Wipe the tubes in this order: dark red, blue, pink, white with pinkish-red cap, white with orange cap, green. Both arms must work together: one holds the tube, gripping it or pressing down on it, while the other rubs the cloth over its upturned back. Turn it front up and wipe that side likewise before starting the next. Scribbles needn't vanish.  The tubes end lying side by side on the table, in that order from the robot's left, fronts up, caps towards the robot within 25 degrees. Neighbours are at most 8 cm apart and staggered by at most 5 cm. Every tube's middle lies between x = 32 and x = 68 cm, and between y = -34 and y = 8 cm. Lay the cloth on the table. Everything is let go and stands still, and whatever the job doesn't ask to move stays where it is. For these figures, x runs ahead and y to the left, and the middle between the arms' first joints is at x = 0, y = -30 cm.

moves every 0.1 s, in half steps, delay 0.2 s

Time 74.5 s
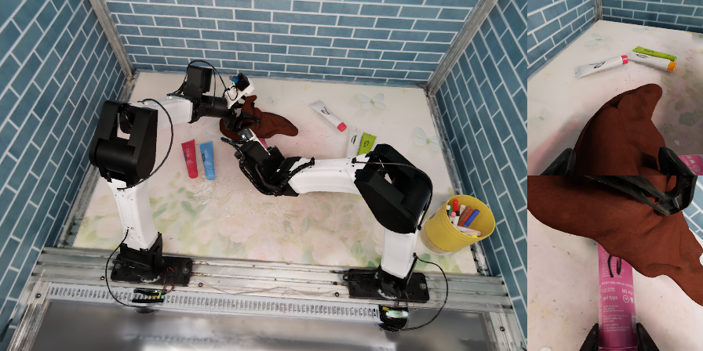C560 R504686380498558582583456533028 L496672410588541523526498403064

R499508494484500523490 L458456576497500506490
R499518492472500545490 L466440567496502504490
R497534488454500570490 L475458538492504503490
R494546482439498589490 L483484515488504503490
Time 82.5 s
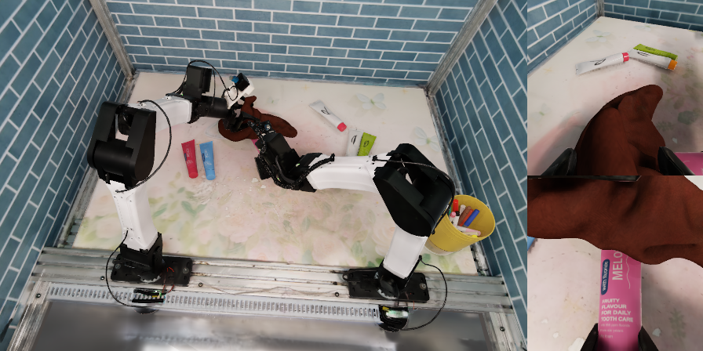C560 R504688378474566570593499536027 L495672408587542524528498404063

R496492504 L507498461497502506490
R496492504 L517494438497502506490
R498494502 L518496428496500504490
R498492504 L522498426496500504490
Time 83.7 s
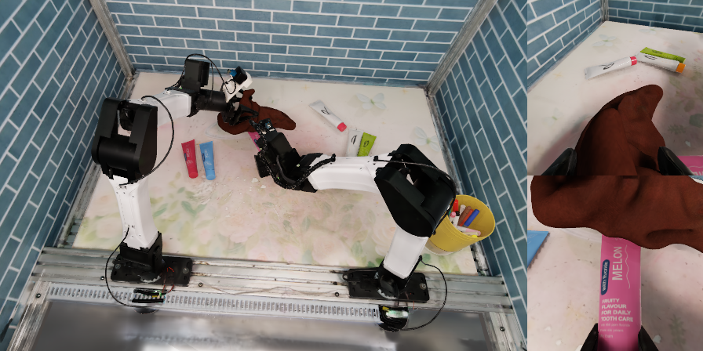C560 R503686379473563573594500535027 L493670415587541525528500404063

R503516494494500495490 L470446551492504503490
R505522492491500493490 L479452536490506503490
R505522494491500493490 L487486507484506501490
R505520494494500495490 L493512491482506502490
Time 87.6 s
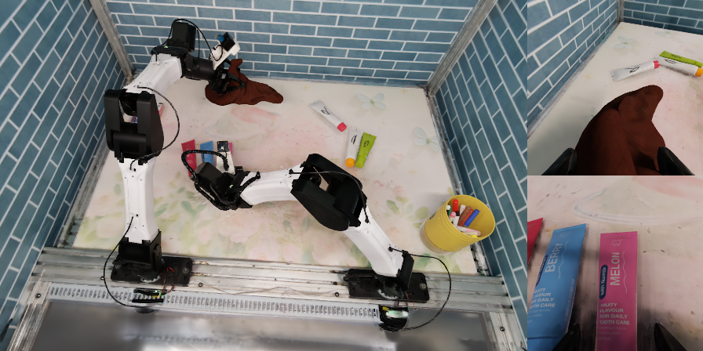C560 R474703376491559580599502510057 L486660429587544523527498404062

R507516491497500494500
R507512493497500494500
R508508495
R508506497
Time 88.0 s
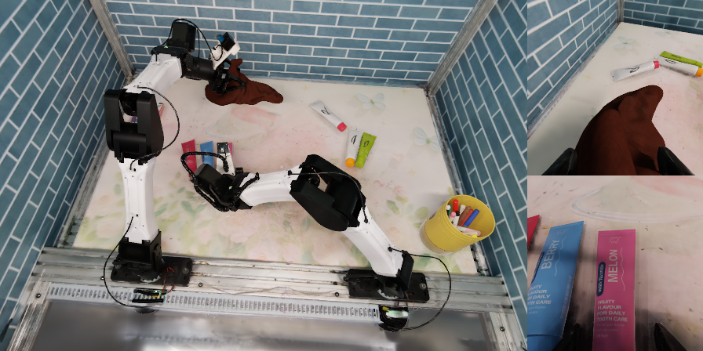C560 R474705376492559580600500510057 L486660429587544524527498404062

R506506497
R504504500
hold
hold
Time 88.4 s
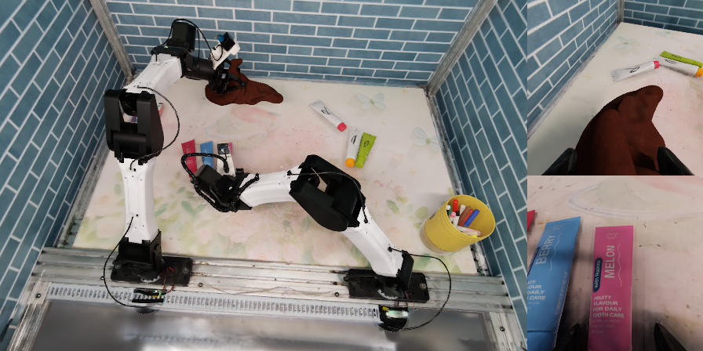C560 R475705375493560580600499510057 L486660429587544524527498404062

hold
R498484500
R498466500
R494428503
R490392503
R490364505
R489342509503498510500
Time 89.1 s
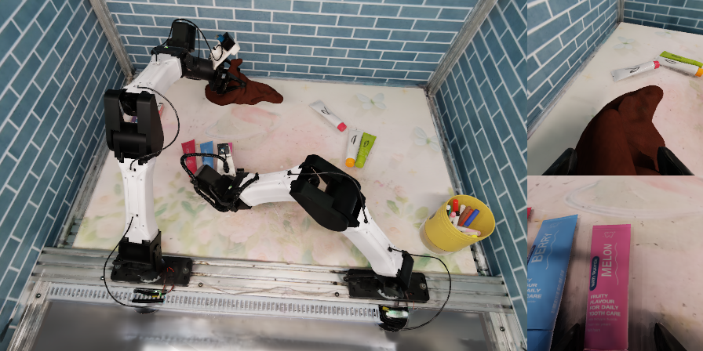C560 R476704375496561579599495509057 L486660429587544524527498404062

R520364520503494510500
R553402530503490508500
R594442540500482504500
R619466558498480504500
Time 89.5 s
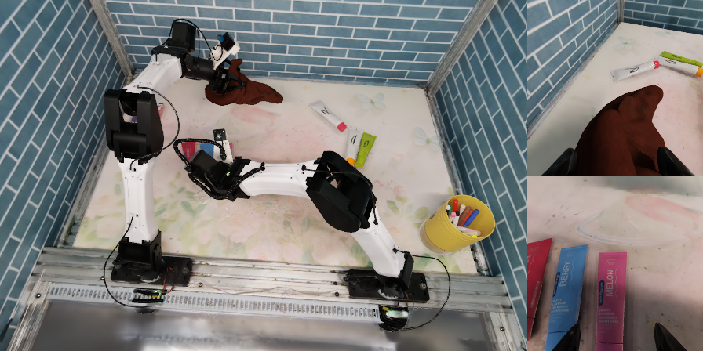C560 R477688375493560580599497511057 L486660429587544524527498404062

R622464570501474510500
R606450571505470516500
R596442570510464517500
R592440568511462517500
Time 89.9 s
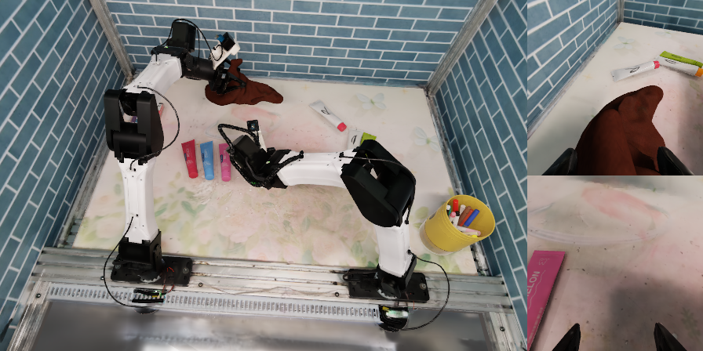C560 R504691384494566575599493514057 L486660429587544524527498404062

R594444568511460517500
R596448568513458515500
R596450566513458513500
R596450564515456509500
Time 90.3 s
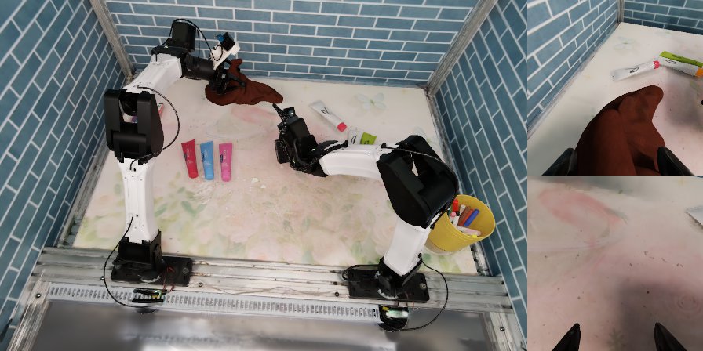C560 R527691394486568572597497522057 L486660429587544524527498404062

R596450562518454498491
R600450562523454490491
R602460562530452475494
R602472568535452465500
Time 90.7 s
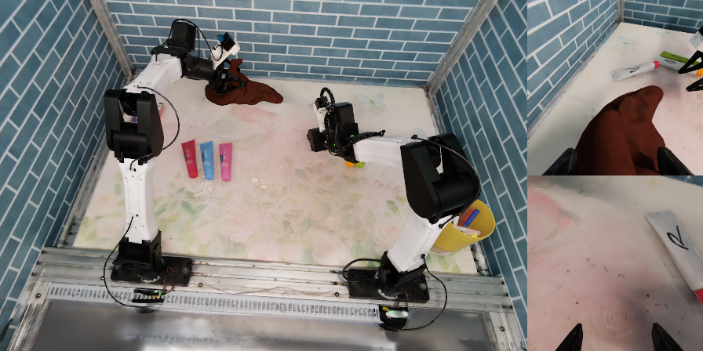C560 R550691403479569570595496532049 L486660429587544524527498404062

R590486571541454458500
R582498569542458454500
R551490558541464460500
R526478548539470467500
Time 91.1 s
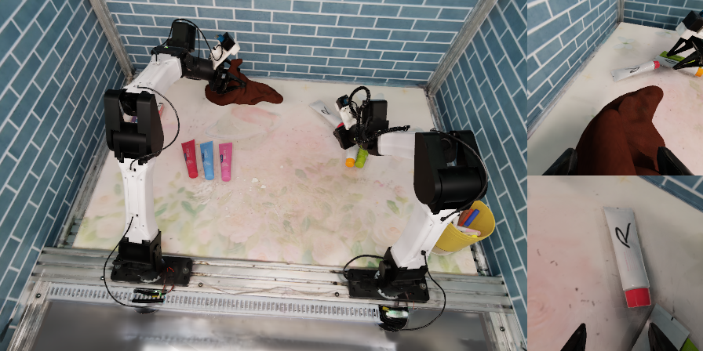C560 R571697410482567572586474545048 L486660429587544524527498404062

R503464538534476479500
R494462529527482488500
R492466521520488494500
R493472515514490499500
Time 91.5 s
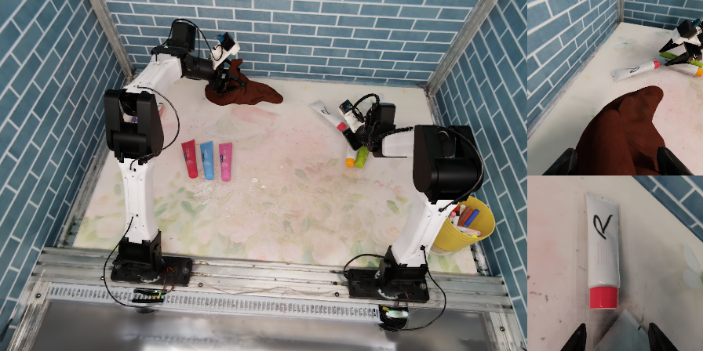C560 R575697414484562577579461548048 L486660429587544524527498404061

R493476513512492499500
R493476511512492501500
R493478511510492501500
R495484506506494501500
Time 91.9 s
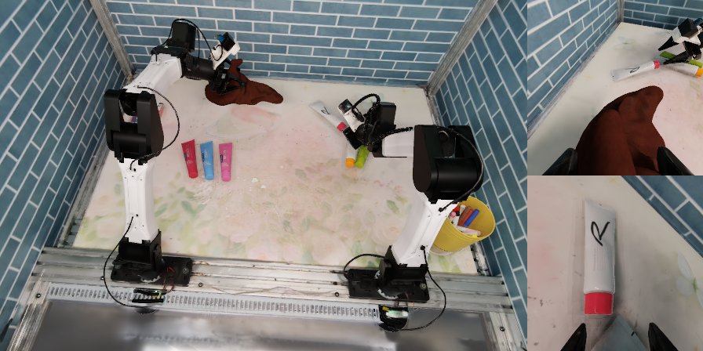C560 R574695415483559579577458548048 L486660429587544524527498404061

R494490504
R496492502
R500494502
R502494502
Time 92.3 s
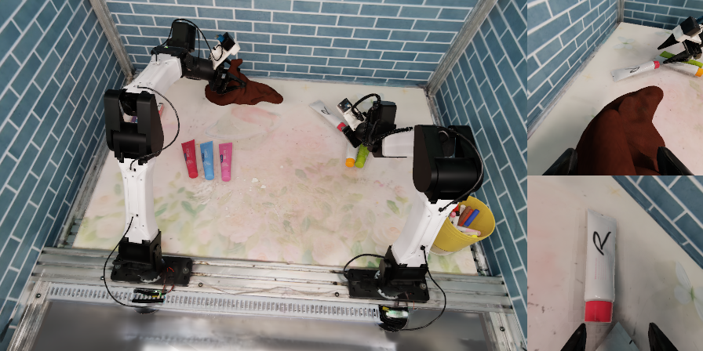C560 R573694415480558579576458550048 L486660429587544524527498404061

R500494502
R500494502
R500494502
R502494502
R502494502
R502494502
R502494502
R500494502
R500494502
R500494502
R502494502
R502494502
R502496502
R500496502
hold
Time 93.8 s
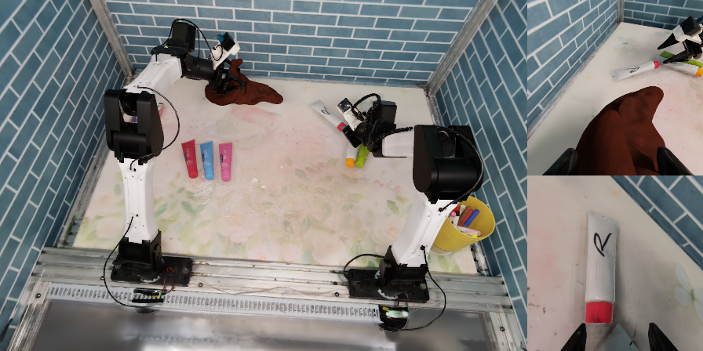C560 R573694415480557579576458550048 L486660429587544524527498404061

hold
hold
hold
hold
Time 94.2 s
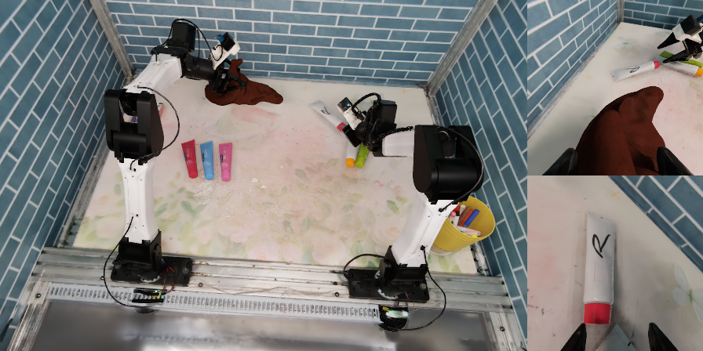C560 R573693416481557580576457549048 L486660429587544524527498404061

R493504507
R485506513
R474520526
R461540533
R458568528
R467586517492502503500
R485582507494504503500
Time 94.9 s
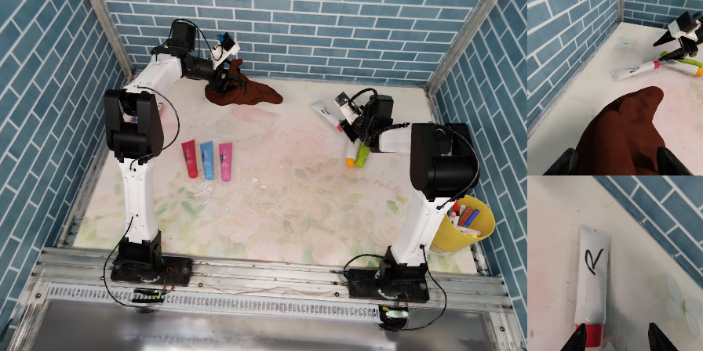C560 R569693421480555581575455549048 L486660429587544524527498404061

R493570507498504502500
R495550506
R492540503
R492532501500502504462
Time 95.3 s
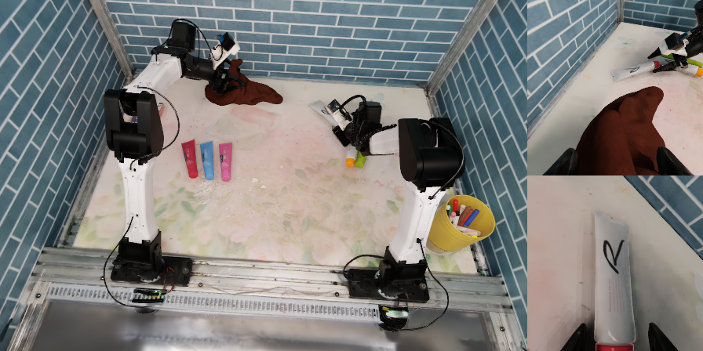C560 R568702422482557580575456549048 L486660429587544524527498404061

R492534497498502504462
R494536497496502504480
R494536497496500504483
R494532495496500502483
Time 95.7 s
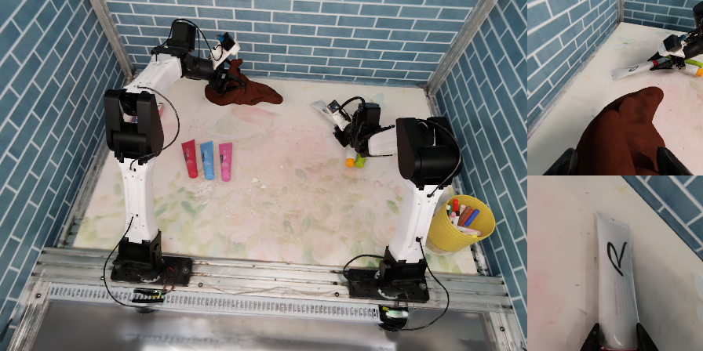C560 R568702423482556581576455548027 L486660429587544524527498404061

R492526495496500502483
R476506480
R459486465496504502490
R426464438496508502490
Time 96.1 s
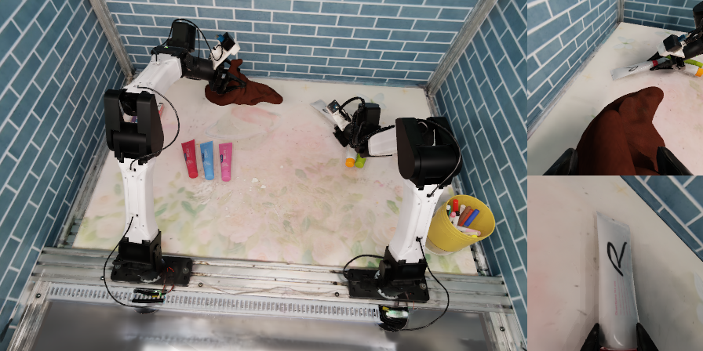C560 R568702423482556581576455547027 L486660429587544524527498404061

R402440416496510504490
R390434407500514504490
R392442407500520504490
R399470404498526502490
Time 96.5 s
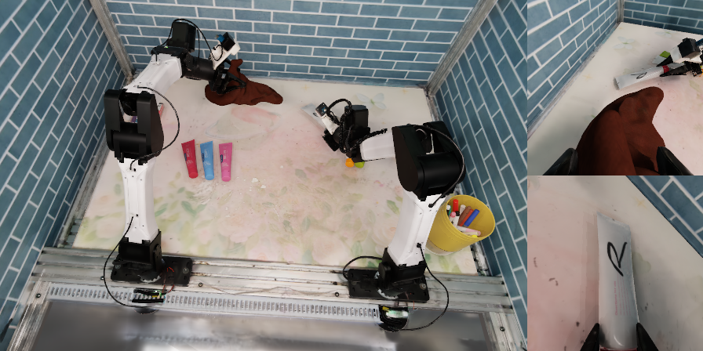C560 R552694412482557580575456549027 L486660429587544524527498404061

R409492399494530501490
R415500399494532501490
R421498400496532500490
R437492415498532500490
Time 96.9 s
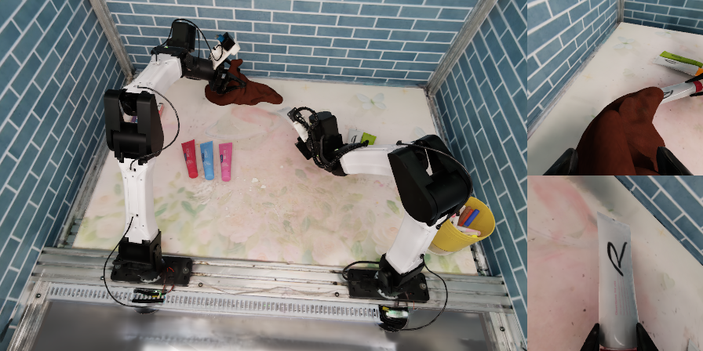C560 R530688396485558580577456546027 L486660429587544524527498404061

R446486428502532502490
R473480462504530504490
R490480483506526503490
R508490499506520501490
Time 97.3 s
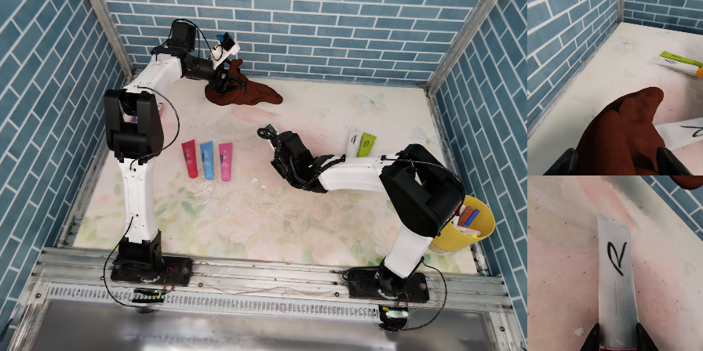C560 R517687382492560579580456542027 L486660429587544524527498404061

R514496503504516502490
R513496507504512502490
R509496507504510502490
R505494508506508501490
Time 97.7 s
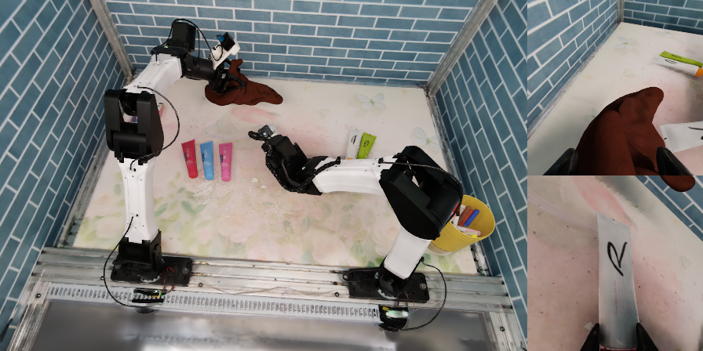C560 R517686381496560580582456537027 L486660429587544524527498404061

R503494508506508503490
R503494508506506503490
R499496508504504504490
R499498506
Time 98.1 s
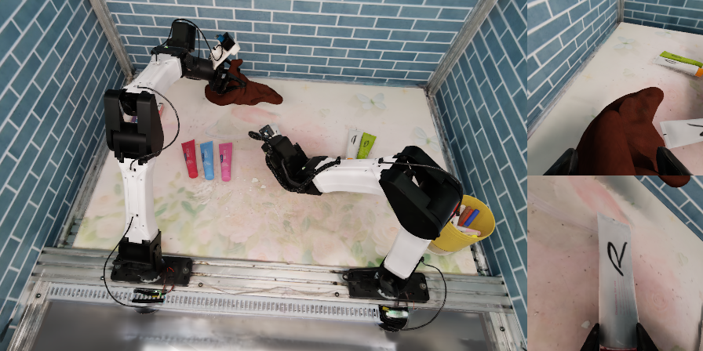C560 R518686381498559581583456534027 L486660429587544524527498404061

R496500504
R496502502
hold
R498504500
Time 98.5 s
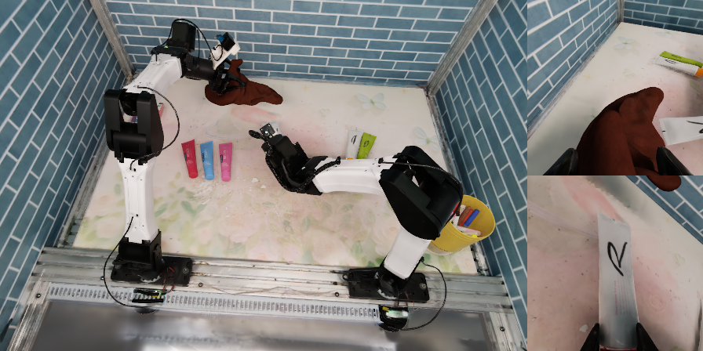C560 R518685382498558582584456533027 L486660429587544524527498404060

R500506500
R500506500
hold
hold
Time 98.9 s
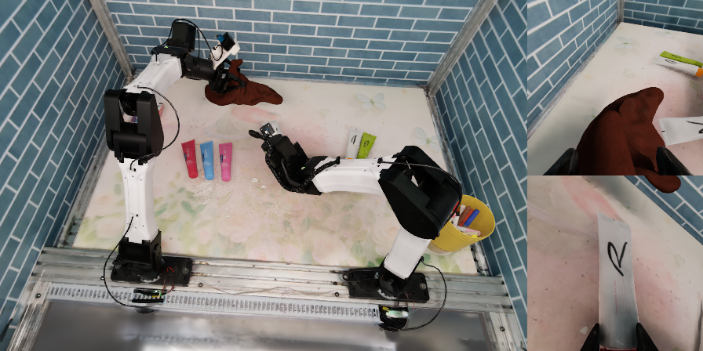C560 R518685382498558582584456533027 L486660429587544524527498404060

hold
hold
L515500483
L529500467
L560500429
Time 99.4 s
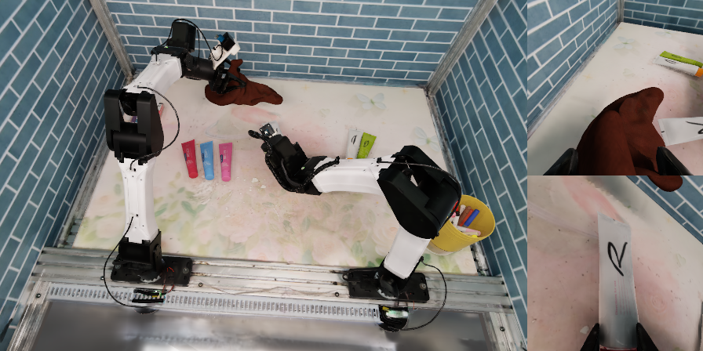C560 R518686382498558582584456533027 L486660429587544524527498404060

L590480400
L611470384512498497490
L615468392518496494490
L586498426516492495490
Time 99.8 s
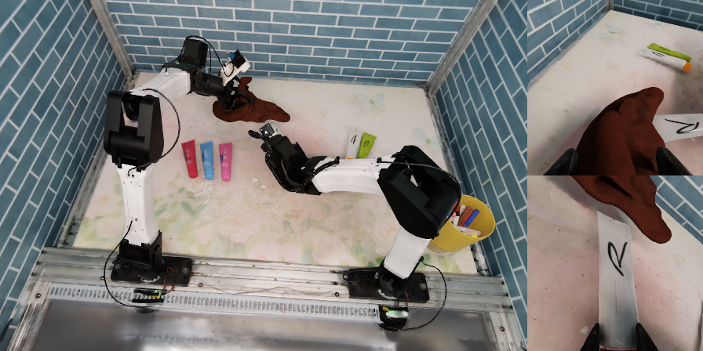C560 R518686382498558582584456533027 L498667413586548518525492404060

L559528457514490495490
L527532492512488495490
R496494502 L505532508510488497490
R494484504504500506490 L491520531508490499490
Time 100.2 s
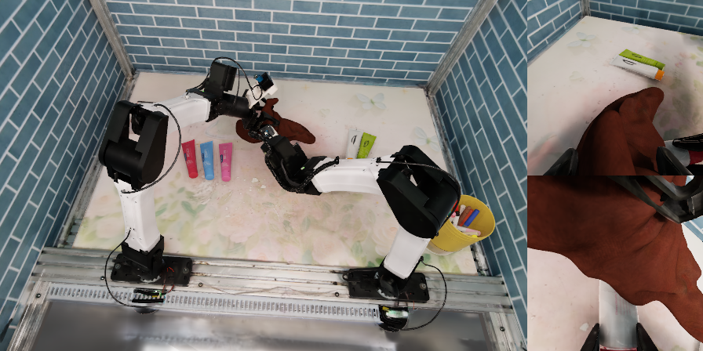C560 R519688381500560580582455534027 L511671400587545518523494403060

R494482504506500505490 L484520544506492501490
R494482504506500503490 L474530568504492504490
R494484504504500504490 L463536589502494504490
R496486502 L461532580503494506490
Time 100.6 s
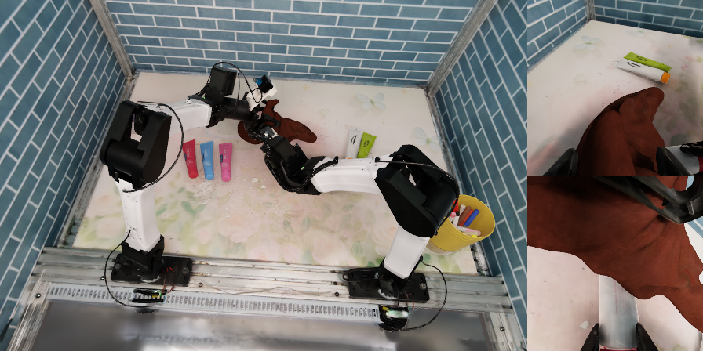C560 R519688381499560580583455534027 L512671404588542521525497403060

R498488500 L465526555499496508490
R500490500 L488512497497500506490
R502490500 L507500459499502506490
R502494500 L518498428
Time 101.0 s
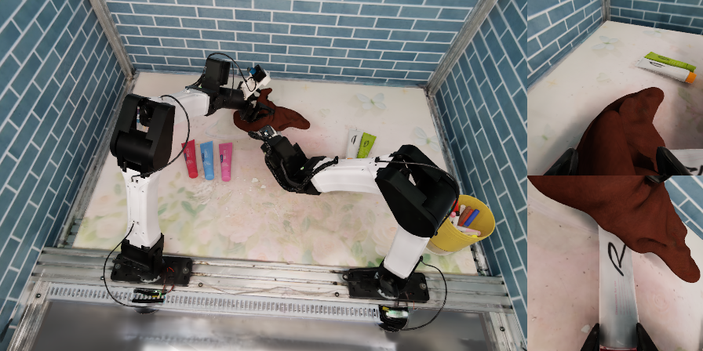C560 R518687382498559581583456533027 L507672415587542525528498404060

R502492502 L522490410
R504490506 L526496424
R503488506 L518508452494500503490
R503492506 L493526509492498503490
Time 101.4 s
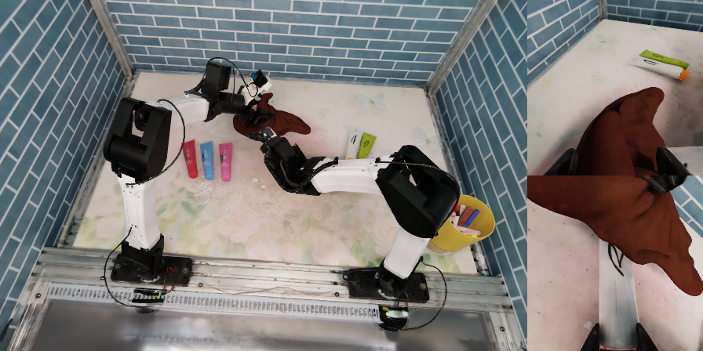C560 R518687381498560580582456535027 L510670405587543525527501404060

R500494504 L474538544490496503490
R498496504 L462536577492498503490
R496496502 L451538603492496505490
R498500500500500504490 L443512607495496506490
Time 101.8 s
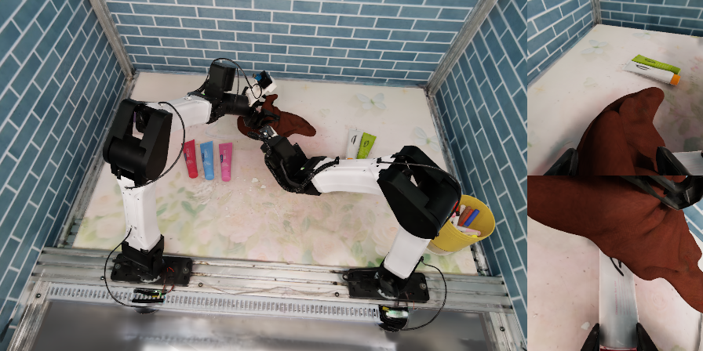C560 R518686381499559581583455534027 L511670409588541523526500403060

R502506498497500506490 L444484597495498508490
R501516494484500525490 L454458578493502507490
R503530490470500543490 L461442566492504505490
R503546486452498568490 L473462536488506503490
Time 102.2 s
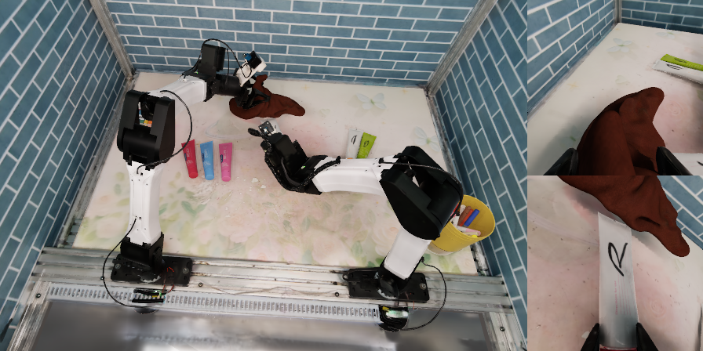C560 R516682383495555583586460532027 L503666430586542528530502405060

R500560478439496586490 L477492514484506503490
R491572467430496598490 L485524493482506504490
R484582453425494607490 L491532489484506503490
R473582446421492611490 L493528489488504501490
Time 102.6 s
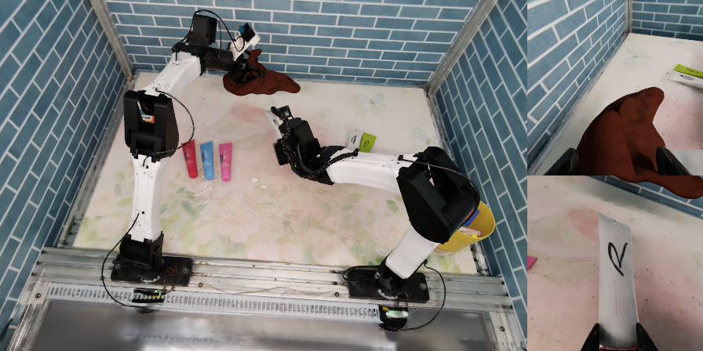C560 R519680387475560576595502530027 L500657437586543528529503404060

R469572444422494617490 L495516492492504501490
R466560449424496621490 L496508496
R464558451424498621490 L496506496
R466564451424498621490 L496506498
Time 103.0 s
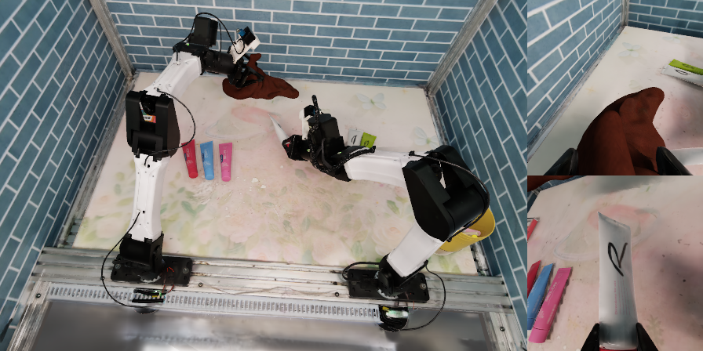C560 R519685386445555563579559517027 L499660436586545525528499404060

R470558450426500619490 L496506498
R474546454435500608490 L496504500
R476534460446500597490
R481520464462498570490
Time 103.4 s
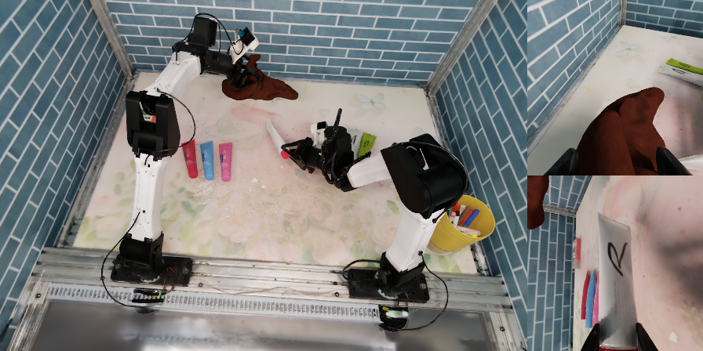C560 R517693385424535555534593488027 L499661435586545523527497404060

R489518463474494546490
R495516462482490526520
R495526462485488511520
R499546460482488502515
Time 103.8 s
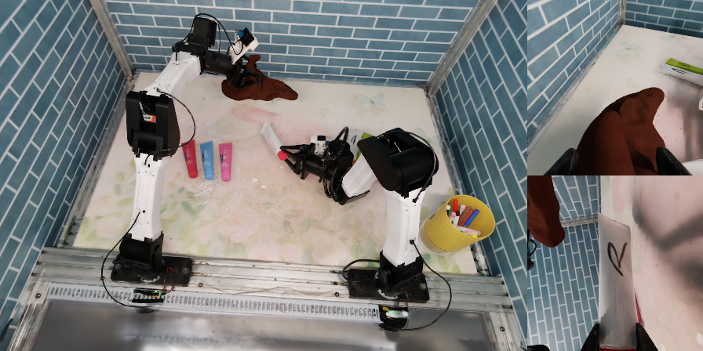C560 R514690385418514556503598480030 L499661436586545523527497404060

R501562460478488496500
R501568460475488494500
R501564464477490494500
R502548476484494495500
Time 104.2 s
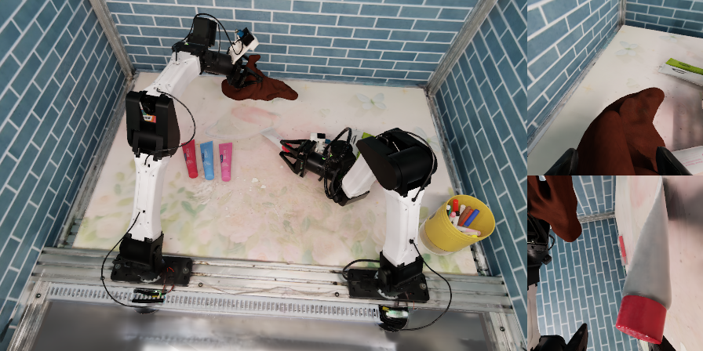C560 R514690383417512554500598479045 L499661436586545523527497404060

R503530486490496497500
R501516494501496484500
R502510498510494473500
R502506498529488443500
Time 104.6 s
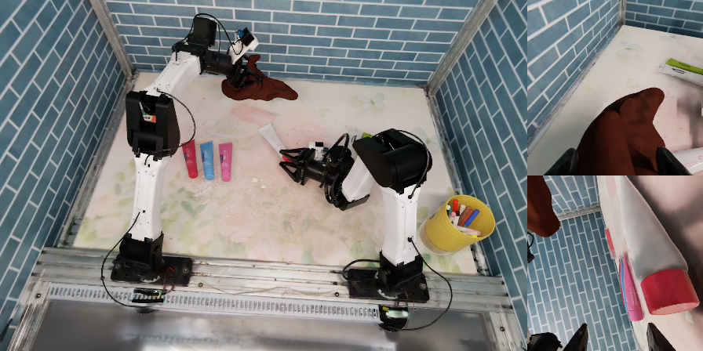C560 R514695380415517550503596473045 L499661436586545523527497404060

R502494498549482420500
R504494496565478396500
R505506492572480379500
R508526479569482364500
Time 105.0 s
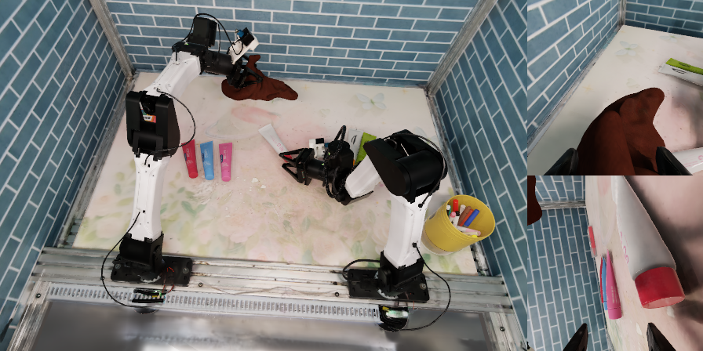C560 R515694380419532549532594490045 L499661436586545523527497404060

R518538476568488356500
R529532485566496358524
R538520495566502362524
R543504504557506387513
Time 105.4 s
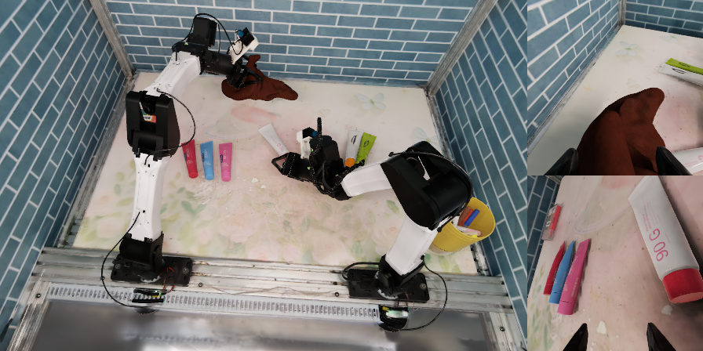C560 R513697374441558556579557523056 L499661436586545523527497404060

R541488513549508412500
R536478521533510443500
R526474522523510466500
R514474519514506481500
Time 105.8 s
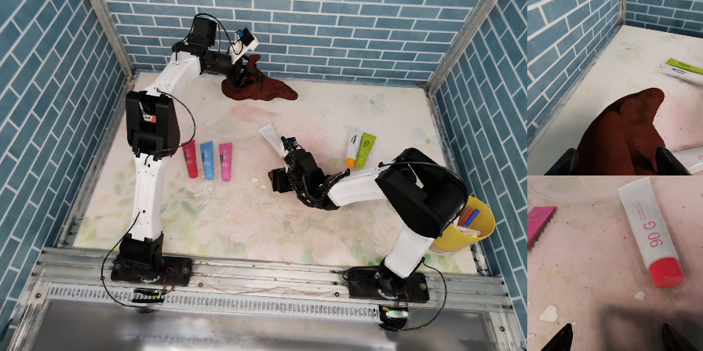C560 R517701372469565569594510532069 L499661436586545523527497404060

R505476514511504489500
R499478510509502491500
R497478510508502495500
R497480506508502497500
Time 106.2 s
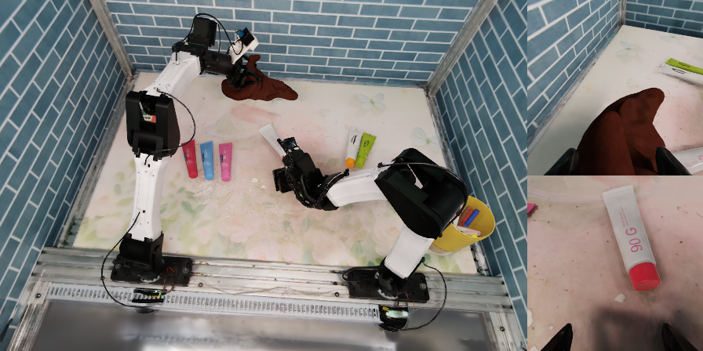C560 R519700374475565572595502530069 L499661436586545523527497404059

R496486504
R498490500
R498492500
R498492500
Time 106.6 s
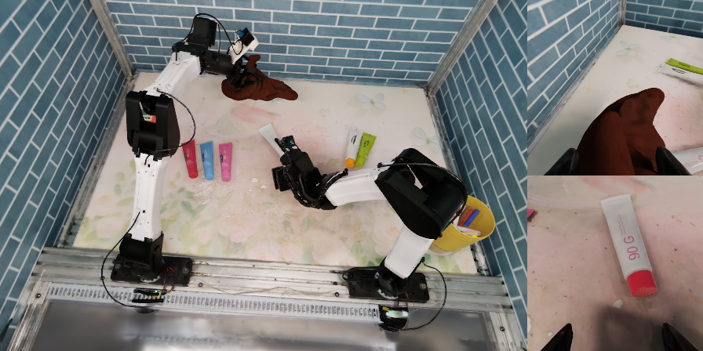C560 R519699375477563574595499530069 L499661436586545523527497404059

R498494500
hold
hold
hold
